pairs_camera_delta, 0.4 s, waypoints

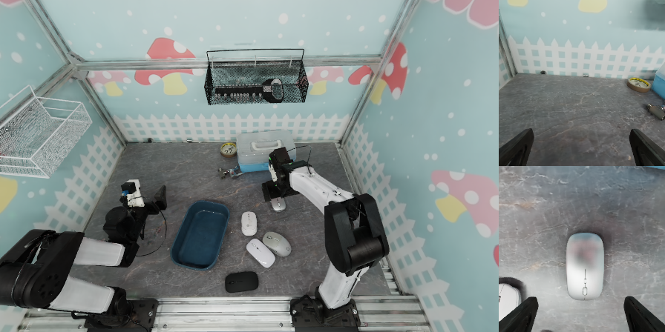R 110 105 823, -6 36 93, 97 -21 14, 85. L -364 86 774, 3 -71 71, 100 -3 -8, 93. Camera 797, 0 -63 -78

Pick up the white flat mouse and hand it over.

R: position x=+3 y=+10 z=-3 rotation rx=-4.1 ry=-0.2 rz=-0.3 grip=-1
